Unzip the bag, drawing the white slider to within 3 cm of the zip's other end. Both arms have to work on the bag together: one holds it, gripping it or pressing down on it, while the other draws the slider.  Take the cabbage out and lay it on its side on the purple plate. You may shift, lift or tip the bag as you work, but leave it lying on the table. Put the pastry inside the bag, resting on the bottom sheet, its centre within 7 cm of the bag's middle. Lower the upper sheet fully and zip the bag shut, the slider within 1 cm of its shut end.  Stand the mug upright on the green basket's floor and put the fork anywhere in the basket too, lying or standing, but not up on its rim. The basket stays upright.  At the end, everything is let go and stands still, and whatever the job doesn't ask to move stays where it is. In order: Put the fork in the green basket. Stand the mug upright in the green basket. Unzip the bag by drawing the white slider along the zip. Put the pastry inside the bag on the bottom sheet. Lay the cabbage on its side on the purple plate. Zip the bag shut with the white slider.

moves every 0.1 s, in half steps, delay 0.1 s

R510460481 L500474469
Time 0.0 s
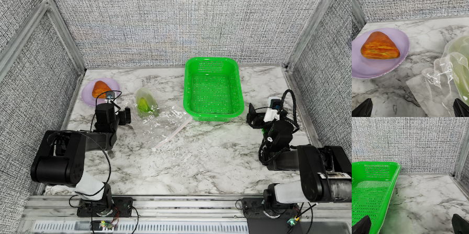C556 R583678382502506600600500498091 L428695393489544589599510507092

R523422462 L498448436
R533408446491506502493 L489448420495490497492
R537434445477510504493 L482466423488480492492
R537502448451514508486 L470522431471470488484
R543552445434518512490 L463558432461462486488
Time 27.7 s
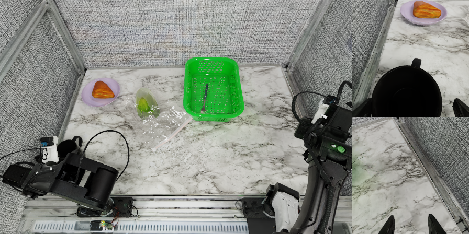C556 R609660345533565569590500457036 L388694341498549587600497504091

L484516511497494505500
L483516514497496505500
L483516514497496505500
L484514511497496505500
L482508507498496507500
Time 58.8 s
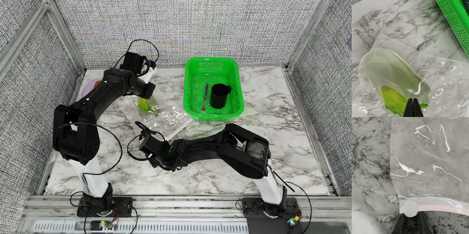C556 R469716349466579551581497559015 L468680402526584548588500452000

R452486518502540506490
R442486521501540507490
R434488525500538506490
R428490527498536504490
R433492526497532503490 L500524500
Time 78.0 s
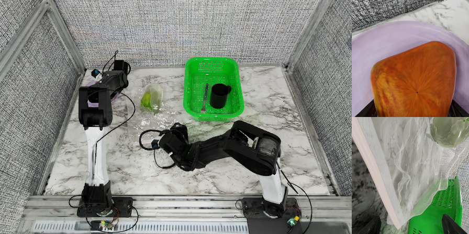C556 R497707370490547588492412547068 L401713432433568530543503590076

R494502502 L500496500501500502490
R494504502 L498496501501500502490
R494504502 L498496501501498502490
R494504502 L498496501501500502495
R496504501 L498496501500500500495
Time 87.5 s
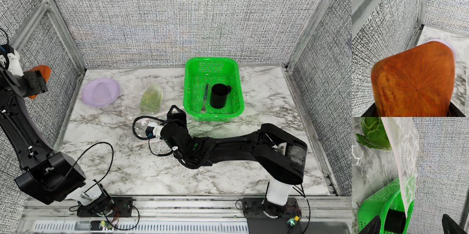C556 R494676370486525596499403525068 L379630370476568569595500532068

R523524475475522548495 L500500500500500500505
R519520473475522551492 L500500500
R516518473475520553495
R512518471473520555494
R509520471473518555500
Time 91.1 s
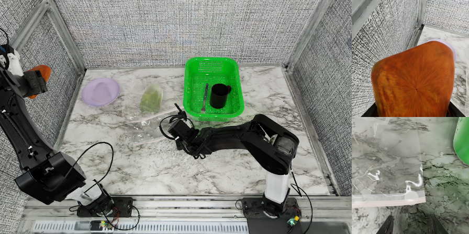C556 R503713366484578561596499526039 L379630370476568569595500532067

hold
hold
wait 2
R500504503500500500495
R499510508500500500495
R498510510500500500495
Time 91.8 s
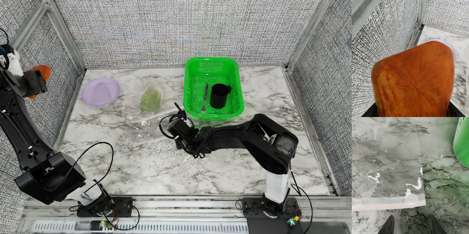C556 R503713366485578561596498526036 L379630370476568569595500532067

R497512508501500502495
R494510505
R493506504
R494504502
hold
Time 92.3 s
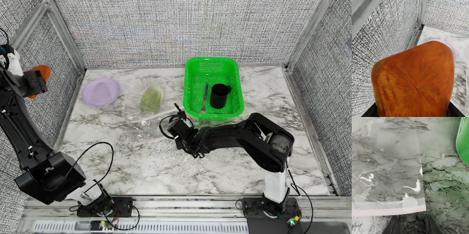C556 R503716368485578561596498526030 L379630370476568569595500532067

hold
hold
hold
hold
R503504497500500500469
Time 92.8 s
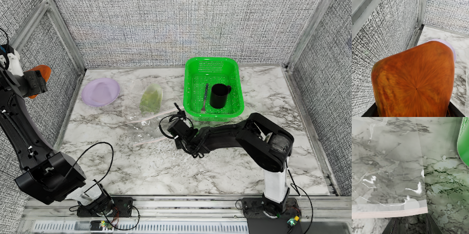C556 R503716368484577561597499526030 L379630370476568569595500532067

R505506496499500498469
R505506496499500498486
R505506496499500498486
R505506496499500498486
R505506496
R505506496
R505506496
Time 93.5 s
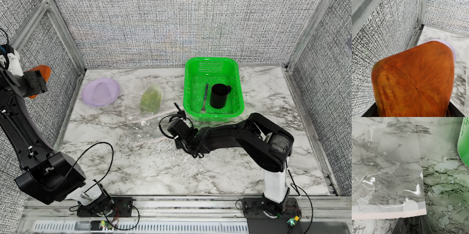C556 R502715368484577562596499526015 L379630370476568569595500532067

R505504496
R505504496
R505504496
R505504496
R505504496
R505504496
R505504496
R505504496
R505504496
R505504496
R503494497508500501490
R502482499520500504490
R495464494531502502490
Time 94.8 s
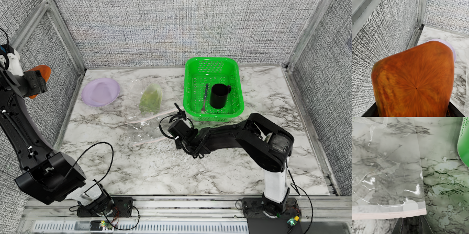C556 R502715368483576563596500526015 L379630370476568569595500532067

R489446496537504500490
R478428493543504498490 L500500500500500500505
R469412495548504498490
R448410489547506497490
R432412485544510499490
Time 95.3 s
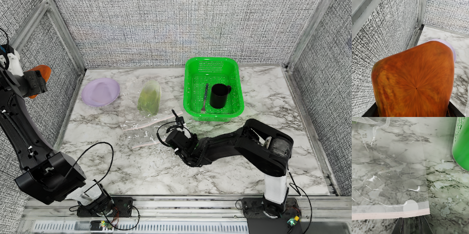C556 R500712363485563576596491526015 L379630370476568569595500532067

R442422497535510501490
R433432502531514505490
R432438500528518508490
R429440500526518509490
R423442490525518508490
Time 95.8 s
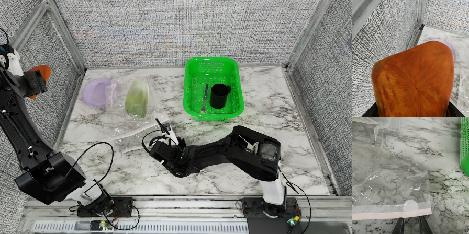C556 R487707358488554583595483525015 L379630370476568569595500532067

R421442481525518508490
R429444487525518508490
R430446483525518508490
R430444483525520508490
R435446485525520508490
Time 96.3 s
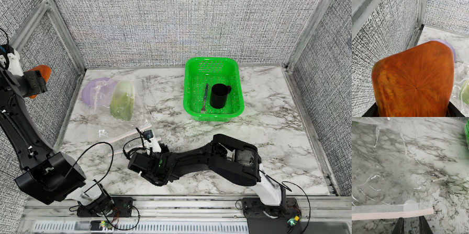C556 R472705352492548587596479520015 L379630370476568569595500532066

R453446485526518506490
R475444487529518504490
R491444492534518503490
R495446491535518501490
R498462494535514504490
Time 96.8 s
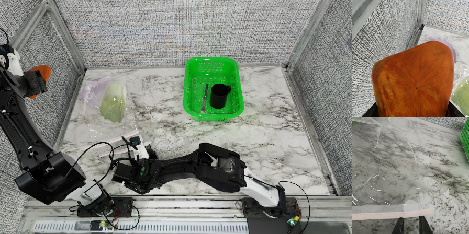C556 R465704348497541591596476514015 L379630370476568569595500532066

R500478497535512507490
R501490502533510508490
R503498500533510508490
R501494502532508507490
R503488503529508504490
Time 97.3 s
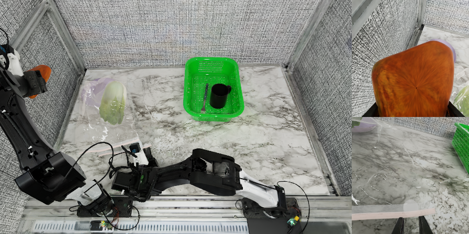C556 R464705346498529596597478508015 L379630370476568569595500532066

R504482502525506502490
R501480502524506500490
R503482500523506499490
R503482500523508499490
R503482497521508500490
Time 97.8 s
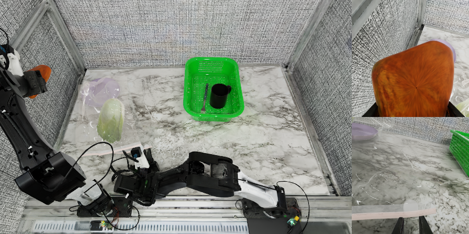C556 R465706346498519598598480506015 L379630370476568569595500532066

R503482497518508500490
R503482500514506501490
R501484504511506501490
R503484519507504502490
R502486533505504503490
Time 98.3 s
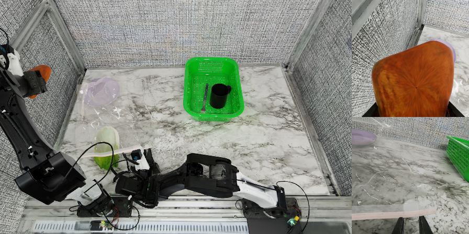C556 R465706346498514599598479505015 L379630370476568569595500532066

R503488556
R502486580500502503490
R503488595498500504490
R499490598497498505490
R491490563500496506490
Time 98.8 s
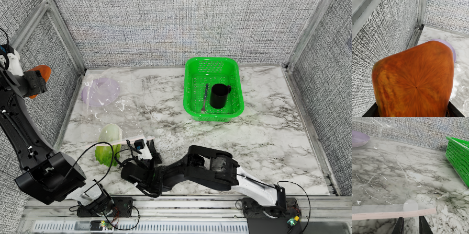C556 R468706360500515599598479503015 L379630370476568569595500532066

R488492560500494506490
R488492566498492507490
R486490551500494506490
R491490566500496506490
R491488576500496506490
